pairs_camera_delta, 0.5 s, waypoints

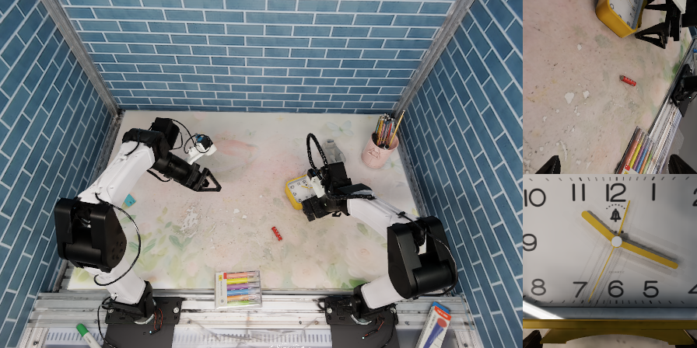R 189 104 966, -18 20 96, 91 -35 24, 92. L -147 33 832, 71 43 55, 56 13 -82, 77. Camera 909, 2 -52 -85

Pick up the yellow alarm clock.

R: position x=+4 y=+10 z=+10 rotation rx=-0.8 ry=+0.5 rz=+0.5 | L: grip=-1
